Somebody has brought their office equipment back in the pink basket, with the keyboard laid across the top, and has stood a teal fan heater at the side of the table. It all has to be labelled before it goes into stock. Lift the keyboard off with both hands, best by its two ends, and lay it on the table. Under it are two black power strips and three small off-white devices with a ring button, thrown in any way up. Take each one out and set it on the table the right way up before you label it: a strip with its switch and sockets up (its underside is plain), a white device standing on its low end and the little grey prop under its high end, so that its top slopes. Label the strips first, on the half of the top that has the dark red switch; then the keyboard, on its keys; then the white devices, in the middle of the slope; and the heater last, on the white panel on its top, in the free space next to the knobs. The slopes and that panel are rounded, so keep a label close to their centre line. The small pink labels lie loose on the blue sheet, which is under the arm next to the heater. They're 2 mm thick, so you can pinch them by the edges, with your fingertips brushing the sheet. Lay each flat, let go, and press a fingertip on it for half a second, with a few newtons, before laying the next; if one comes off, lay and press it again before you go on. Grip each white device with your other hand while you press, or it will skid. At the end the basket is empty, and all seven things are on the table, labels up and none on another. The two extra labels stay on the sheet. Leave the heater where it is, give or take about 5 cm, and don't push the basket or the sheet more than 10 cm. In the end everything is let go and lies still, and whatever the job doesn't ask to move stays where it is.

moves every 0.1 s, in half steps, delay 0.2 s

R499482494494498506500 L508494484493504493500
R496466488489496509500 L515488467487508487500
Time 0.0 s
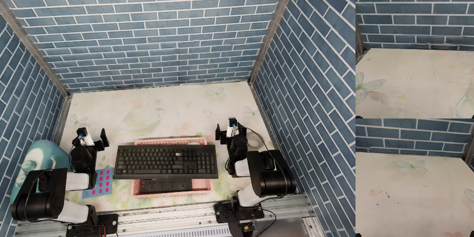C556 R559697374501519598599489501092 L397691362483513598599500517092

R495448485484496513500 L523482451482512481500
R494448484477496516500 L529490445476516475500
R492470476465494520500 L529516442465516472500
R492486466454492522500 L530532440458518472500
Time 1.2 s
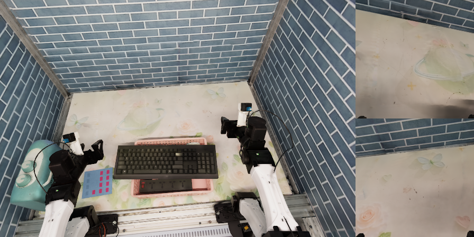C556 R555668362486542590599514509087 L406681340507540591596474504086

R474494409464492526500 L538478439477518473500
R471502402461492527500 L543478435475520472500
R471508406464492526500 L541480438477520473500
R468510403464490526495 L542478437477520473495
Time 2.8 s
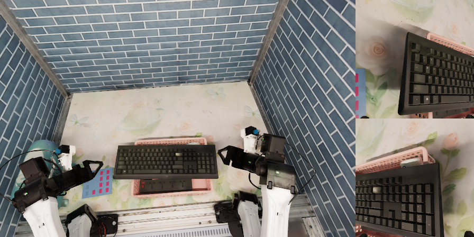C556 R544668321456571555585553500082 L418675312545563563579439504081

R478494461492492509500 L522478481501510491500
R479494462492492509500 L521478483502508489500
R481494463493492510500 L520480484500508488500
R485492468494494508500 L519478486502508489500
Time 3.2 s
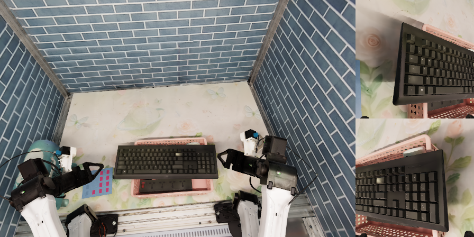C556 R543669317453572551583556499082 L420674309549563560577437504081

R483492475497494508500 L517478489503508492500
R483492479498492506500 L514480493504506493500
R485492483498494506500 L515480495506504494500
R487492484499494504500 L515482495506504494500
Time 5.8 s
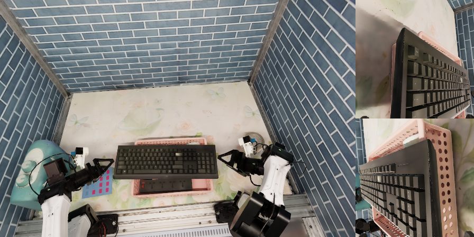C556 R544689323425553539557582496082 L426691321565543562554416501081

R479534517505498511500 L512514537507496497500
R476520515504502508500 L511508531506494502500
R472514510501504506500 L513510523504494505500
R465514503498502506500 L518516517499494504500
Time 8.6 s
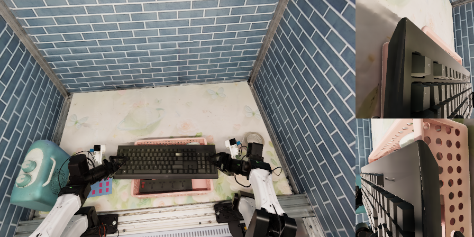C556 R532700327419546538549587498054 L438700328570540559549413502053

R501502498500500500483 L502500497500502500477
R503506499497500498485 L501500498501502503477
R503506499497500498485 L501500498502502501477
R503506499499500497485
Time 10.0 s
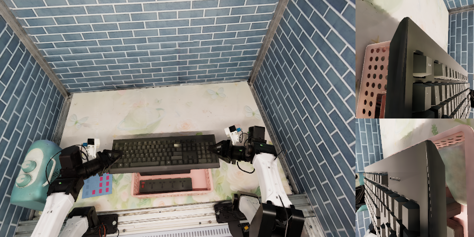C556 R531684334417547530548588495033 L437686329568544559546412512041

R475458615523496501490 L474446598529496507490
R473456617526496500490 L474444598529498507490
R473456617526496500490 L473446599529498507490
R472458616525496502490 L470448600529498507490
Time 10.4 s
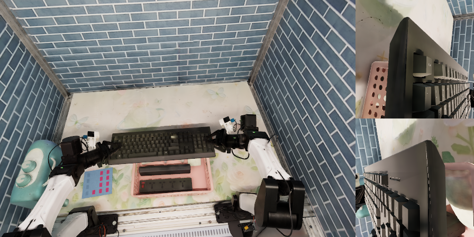C556 R527685346417549526548587492033 L433687339567546558545413517041

R472460616525496502490 L471450598529498507490
R467462615525496502490 L469452597529498507490
R466462614523496501490 L468454596526498508490
R465462611523496501490 L466454595526498508490
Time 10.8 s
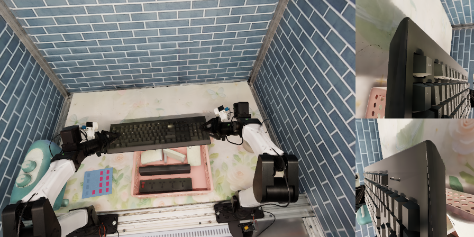C556 R523685360416548524548587493033 L430686351566546560545413518041

R462464612523496501490 L464458594526498508490
R460466608523496501490 L462460594526498508490
R458470607521496502490 L461464592524500507490
R455470605521496502490 L458466592523500508490
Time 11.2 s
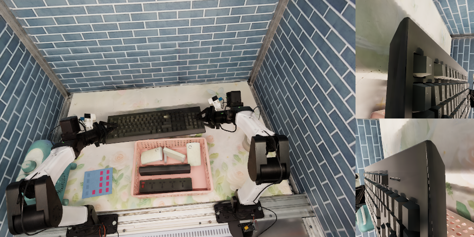C556 R518684374415548523548588495033 L425686363564546562545412518041

R452470605521496502490 L455466590523498508490
R453472601521496502490 L456466586525498509490
R451474600521496502490 L456468586523498508490
R451476600519496500490 L454472587523500508490
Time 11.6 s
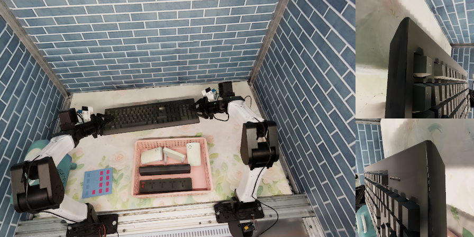C556 R512685388415548521548588497033 L419686374562545564544412519041

R452478598518496502490 L456474586521500509490
R452482595516496501490 L457480584521500509490
R454488592516496501490 L456486581519500508490
R453492589514496500490 L458490578519500508490
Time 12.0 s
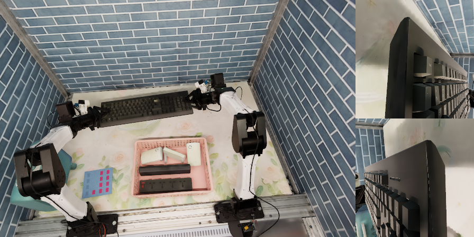C556 R505686401414547520548588500033 L412687386561544566544412518041

R459510581514498500490 L460508575517502507490
R462526573514498500490 L464524570516502508490
R474520554514500500490 L474516554518504509490
R481532540516500501490 L481528540519502510490
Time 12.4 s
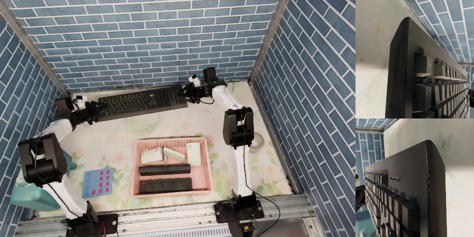C556 R498690413413547518548588501033 L406691395559544567544412519041

R488538528518500502490 L487536530522504510490
R490526527521500502490 L488524528524504511490
R492546523518500502490 L490542522522502510490
R490556522518500502490 L491550521522502510490
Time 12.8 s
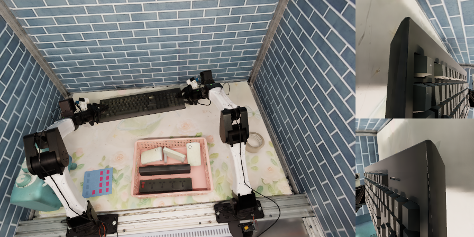C556 R497699416414548517548588499033 L404700399560545566543412521041

R490540522519500503490 L491536521524502511490
R492532523519500503490 L490526522522502510490
R491520525519500503490 L490512522524502511490
R490516527521500504490 L489510524524502511490
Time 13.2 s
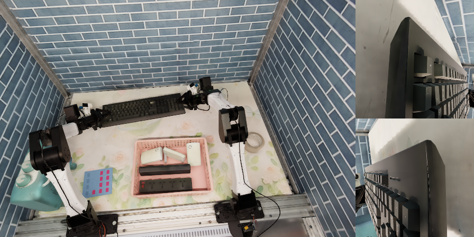C556 R497709415414548517549587499033 L404711398560545566542412521041

R491524525519498503490 L490518522522502510490
R490528522516500501490 L492524519519502510490
R491526521516500501490 L492522516519502510490
R492518519516500501490 L492514516519502510490
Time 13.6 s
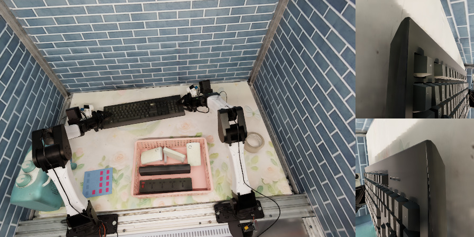C556 R497714416414547518548588500033 L404715399560544567543412519041

R491506521516500501490 L491504518519502510490
R493512517514500500490 L492510516517502511490
R495518516513500499490 L491516513517500511490
R495522516512500500490 L492522512515500510490
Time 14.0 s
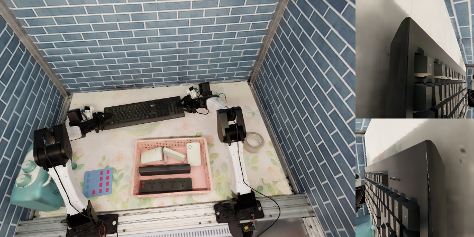C556 R496716417413546519547588502033 L404717399560543568543411518040

R494528513510500499490 L492528512514500512490
R495528511508500498490 L493530510512500510490
R497526508507500497490 L493530507509500511490
R496524507507500497490 L494530506509500511490
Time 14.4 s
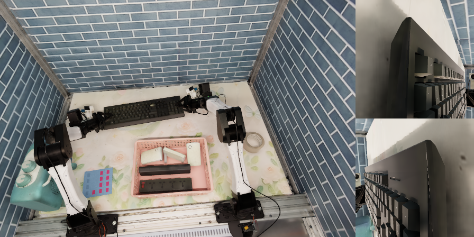C556 R496717418413545520546589504033 L403717400560541569543411515039

R497524505505500496490 L497528505507502512490
R497522505505500496490 L497528505507500512490
R497522505505500496490 L495530504507500512490
R497520505505500496490 L495530504507500512490
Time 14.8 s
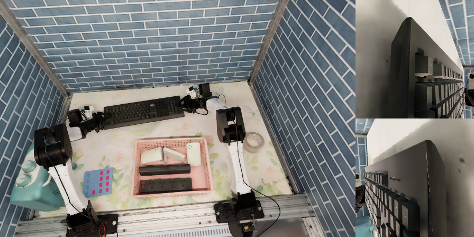C556 R496718418412544520546589505033 L403717400560540569542410514039

R498518503505500496490 L498528503507502512490
R499518502503500495490 L497528501505500511490
R498518499 L498528499502500511490
R499518497499500494490 L498528499501500510490
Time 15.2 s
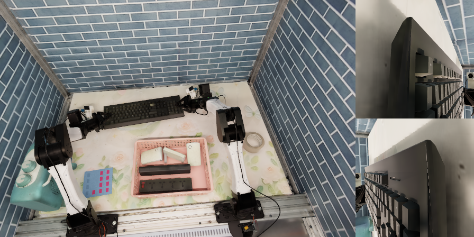C556 R496718419412543521545589507033 L403717401561538570542410512038

R501516496497502493490 L499526497499500509490
R501516496497502493490 L498526496498500511490
R501516496499502494490 L498526496498500511490
R501516496499502494490 L498526496498500511490
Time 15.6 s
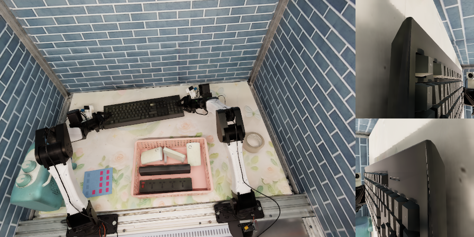C556 R496718419412542521545589508033 L403717401561537570542410510038

R501516496499502494490 L498526496498500511490
R501516496499502494490 L498526496498500511490
R502516497499502494490 L498526496498500511490
R502514497499502494490 L498526496498500511490
R501514496499502494490 L498526496498500511490
R501510496499502494514 L498516496498500511514
R502504497499502494509 L498504496498500511500
R510506499499502480515 L490506493493498522510
R524512499493504471507 L479518488478492526500
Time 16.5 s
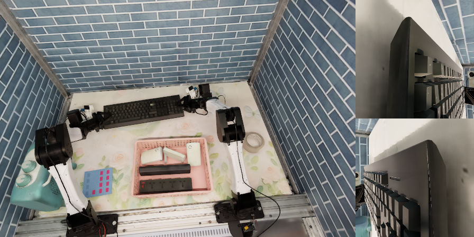C556 R495717419412543522546588511039 L403717402561536571546411506044

R536514500492506461513 L469520485472490535507
R548518500491510456509 L462516482469488537508
R560518504491512456513 L455518477463482538513
R569520505490516453509 L451518473461478537509
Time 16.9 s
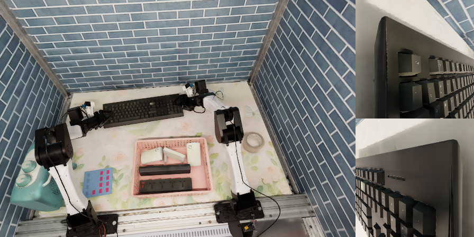C556 R493716419420555523560578520054 L403716403556544571563423498054

R579488507488518468506 L447486468463476523505
R584456507482520483500 L439454465466472508500
R580428481481514500500 L456428447469478499500
R570400460488508511500 L477404432477488492500
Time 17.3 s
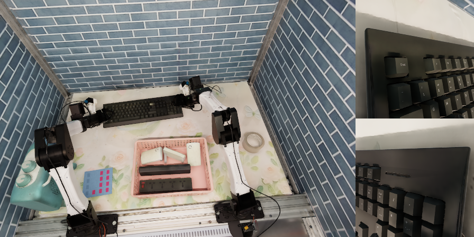C556 R496717420437573527577558525064 L401716403544558568580440499064

R550386439498498521500 L505396431487500491500
R533374428508490524500 L524396434496510492500
R514362435520484532500 L531410434497516491500
R498360470523488537500 L528432447494510487500
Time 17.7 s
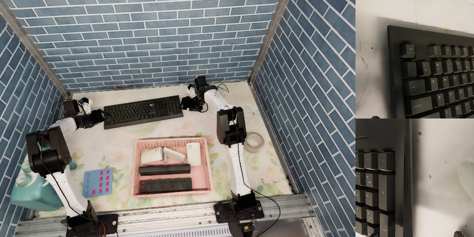C556 R508718410449583521586548520065 L396711396538568563586449504064

R493350481531488540500 L531432446495512485500
R496350481535486542500 L536426442498516484500
R500352460533482541500 L543416435503520485500
R490358482529488543500 L536416452502512482500
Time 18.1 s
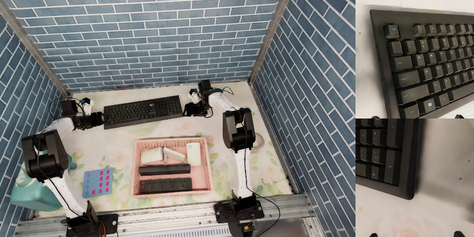C556 R512714398450585517585544530065 L398709389539572557589456494064

R480366506528494545500 L530424465502504479500
R479370496526490544500 L533426462500506478500
R487372470526486544500 L539424449502512479500
R493360450529480543500 L546414437503518481500
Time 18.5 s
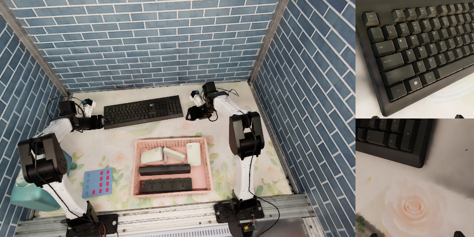C556 R515709391450585518582540540065 L401706384542573554590460484064

R487360472527488546500 L540416450502512479500
R479370496522494546500 L533424464501504477500
R479378484521490545500 L535428458498506477500
R485382457520486542500 L541424445500512478500
